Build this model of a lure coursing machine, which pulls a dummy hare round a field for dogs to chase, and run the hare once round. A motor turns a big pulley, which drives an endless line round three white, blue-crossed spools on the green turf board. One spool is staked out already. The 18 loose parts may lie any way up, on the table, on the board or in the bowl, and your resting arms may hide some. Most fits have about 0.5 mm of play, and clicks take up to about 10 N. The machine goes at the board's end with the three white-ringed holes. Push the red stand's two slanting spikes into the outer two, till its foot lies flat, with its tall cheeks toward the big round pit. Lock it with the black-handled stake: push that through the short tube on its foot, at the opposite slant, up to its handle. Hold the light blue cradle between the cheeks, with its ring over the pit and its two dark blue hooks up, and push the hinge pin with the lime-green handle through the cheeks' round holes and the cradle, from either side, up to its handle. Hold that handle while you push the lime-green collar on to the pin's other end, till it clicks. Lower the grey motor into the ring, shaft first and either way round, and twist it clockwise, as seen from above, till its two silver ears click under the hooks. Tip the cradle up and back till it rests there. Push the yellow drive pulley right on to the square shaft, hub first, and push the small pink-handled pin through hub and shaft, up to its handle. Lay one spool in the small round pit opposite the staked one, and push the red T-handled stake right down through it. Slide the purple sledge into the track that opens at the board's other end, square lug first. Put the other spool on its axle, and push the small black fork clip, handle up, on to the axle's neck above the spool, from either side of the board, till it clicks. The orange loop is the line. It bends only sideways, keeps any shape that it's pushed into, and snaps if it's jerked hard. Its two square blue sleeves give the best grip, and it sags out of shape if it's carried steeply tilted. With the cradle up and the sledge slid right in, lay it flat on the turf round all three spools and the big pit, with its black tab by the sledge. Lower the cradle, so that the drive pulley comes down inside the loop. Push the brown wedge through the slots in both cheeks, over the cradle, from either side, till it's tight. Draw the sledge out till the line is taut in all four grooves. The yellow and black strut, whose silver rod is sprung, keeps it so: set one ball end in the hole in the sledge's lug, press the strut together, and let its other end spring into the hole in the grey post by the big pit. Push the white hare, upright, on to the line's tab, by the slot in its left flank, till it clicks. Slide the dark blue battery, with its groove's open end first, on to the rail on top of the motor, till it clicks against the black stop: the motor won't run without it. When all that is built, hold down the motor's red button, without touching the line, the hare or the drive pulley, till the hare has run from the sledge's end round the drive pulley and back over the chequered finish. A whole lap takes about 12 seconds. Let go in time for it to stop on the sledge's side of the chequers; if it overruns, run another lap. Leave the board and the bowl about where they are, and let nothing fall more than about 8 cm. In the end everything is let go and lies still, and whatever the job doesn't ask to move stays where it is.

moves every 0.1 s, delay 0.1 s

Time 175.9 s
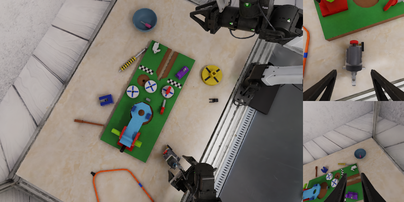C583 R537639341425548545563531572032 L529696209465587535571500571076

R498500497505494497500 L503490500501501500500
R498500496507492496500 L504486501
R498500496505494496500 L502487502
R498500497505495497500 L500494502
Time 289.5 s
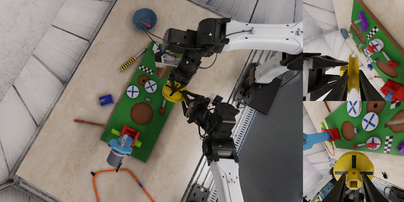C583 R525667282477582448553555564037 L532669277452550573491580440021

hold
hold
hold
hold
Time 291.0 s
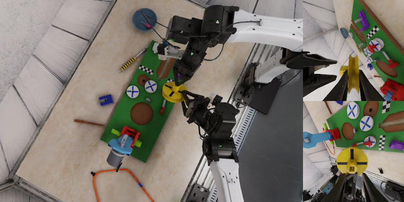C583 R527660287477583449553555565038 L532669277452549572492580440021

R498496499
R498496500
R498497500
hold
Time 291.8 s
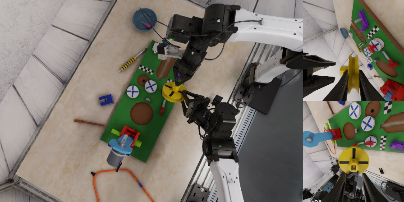C583 R527659287477582448552556565038 L532669277452549572492580440021

hold
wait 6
R507499513506501503500 L495499497502496493490
R515497526511503505500 L489497494505491486490
R525498535516505507500 L487495493506488482490
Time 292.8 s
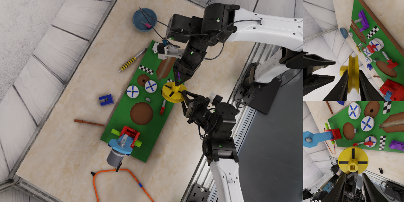C583 R527659288476583449552555565038 L531670277451550572494580440021

R533498538519506509500 L485491493507487480490
R531498532518505509500 L489486496508489482490
R529503532519505508500 L491482497510489482490
R528509534519506507500 L491481496510488481490
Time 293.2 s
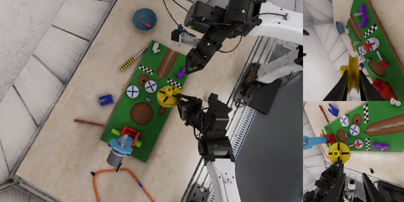C583 R537658298467587462553550569038 L527672274450556566515581443021

R525511531518505505500 L492480496510489483490
R527510531518506506500 L490478495510488483490
R527509532520506506500 L490477495511487482490
R525510528517506505500 L491478495510489484490
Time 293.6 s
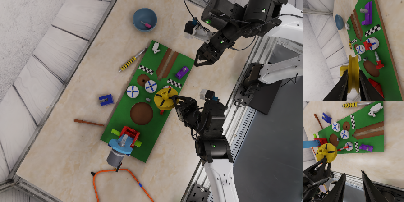C583 R544661305462589475555543572038 L524671273451560563531580449021

R523508527517506505500 L490477495511487483490
R522509527517506504500 L489477494511486481490
R522510524515507503500 L487476494512483480490
R520509521514506503500 L485476493512482479490
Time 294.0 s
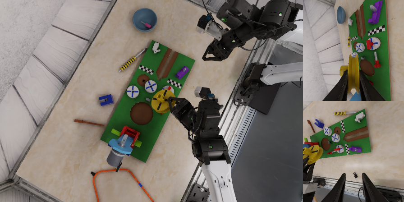C583 R554664313458590492559534573038 L520669271451564560551576461021

R511505515510504502500 L486478492512482479490
R505504511508502501500 L487480491511482478490
R501502508505501501500 L488480491511481479490
R501503506504501501500 L488480491511481479490
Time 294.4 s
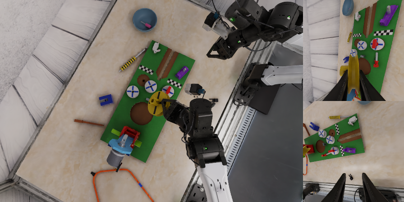C583 R558665317456590499561530574038 L515666269452568556571568479021

R501503505504501501500 L488482491511481479490
R500503504504501501500 L487485490510481479490
R501502503503501501500 L487486490510480480490
R500500502 L489486492510480480490
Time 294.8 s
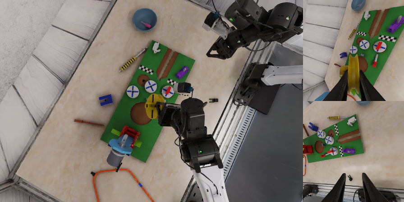C583 R558666317456590501561529574038 L510662267453571553584555501021

L489488492509480480490
L488490493509480480490
L488493492508479480490
L488494492507479480490
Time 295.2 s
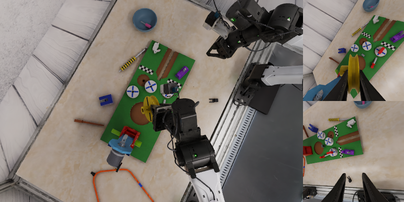C583 R558665318455589503561528574038 L505658265455574550589539524021

L489494492507479480490
L489493491507479480490
L489493490507479481490
L490494490507479481490
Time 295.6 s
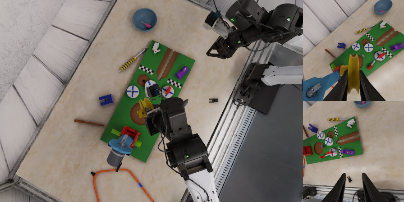C583 R558666318455589503561528574038 L500656263457578546587521545021

L490494491507479481490
L490494491507479481490
L489494491507478482490
L490494491506478482490
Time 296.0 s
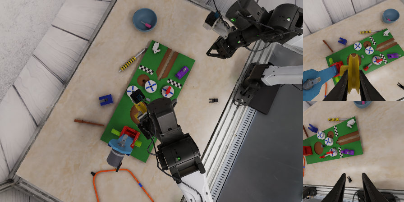C583 R558666318455589503561528574038 L496654261460581543577504564021

L489494490506479482490
L489494489506479482490
L488496484505482485490
L489498482504485487490
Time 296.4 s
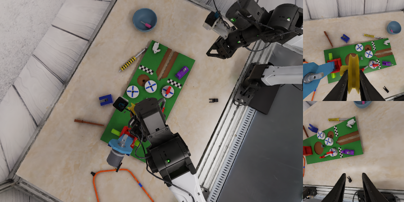C583 R558666318455589503561528574038 L490652258463584540560489579021

L491500483503489490490
L493498486503492492490
L496497488503495494490
L498497489502497495490
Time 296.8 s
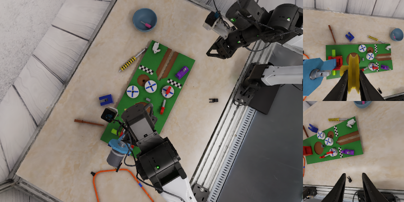C583 R558666318455589503561528574038 L486653254464586537549483586021

L500497488501498496490
L500497487501498496490
L501498486501498496490
L501497486501499497490
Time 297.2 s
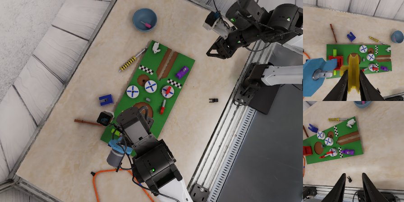C583 R558666318455589503561528574038 L484653252465586537545481587021

L503495488
L504491491
L505489493
L505489494
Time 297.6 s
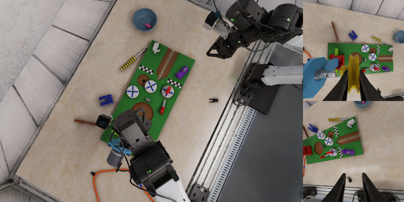C583 R558666318455589503561528574038 L483655251466587535543481588021

L504490494
L504490494
L504491494
L503495495
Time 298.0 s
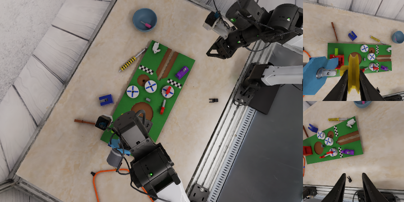C583 R558666318455589503561528574038 L484653250466586537543479588021

L502500498
L501503499
L500504500
L499503500
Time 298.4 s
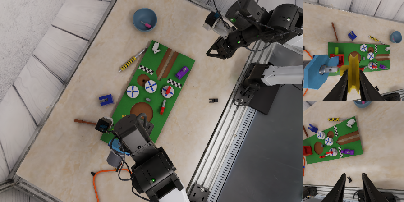C583 R558666318455589503561528574038 L485651249467586538543478587021

L499503501
L499502501
L499502501
L499502501
L499502501
L499502501
L499502501
L499502501
L499502501
L499502501
L499502501
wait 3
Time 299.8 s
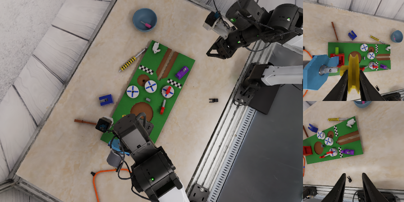C583 R558666318455589503561528574038 L485652249467587538544479587021

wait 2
L498500499500499503490
L496501498499499507490
L496500498499499506490
L498495499500500506490
L499488500502500505490
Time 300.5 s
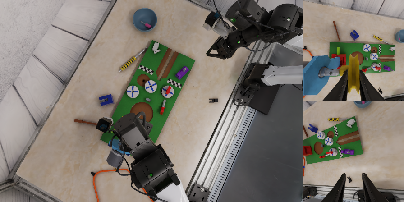C583 R558666318455589503561528574038 L484655248466587535543482588021

L500489500502500504490
L500490499502500504490
L501490499502500503490
L501491498502500503490
